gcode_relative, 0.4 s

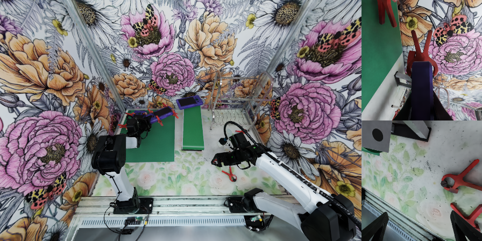R 195 -167 122, 14 46 -88, 24 -87 -42, 92. L 507 266 152, 90 -40 -16, 23 14 96, 22. Camera -65 58 796, 65 -1 -76, -1 -100 0

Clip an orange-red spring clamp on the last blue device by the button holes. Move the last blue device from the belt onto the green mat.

T1 G91 G1 X-1.7 Y-35.4 Z-25.6 A-12.1 B2.4 C5.3 S92.4
T2 G91 G1 X3.9 Y12.5 Z-24.3 A7.0 B3.7 C11.2 S0.0
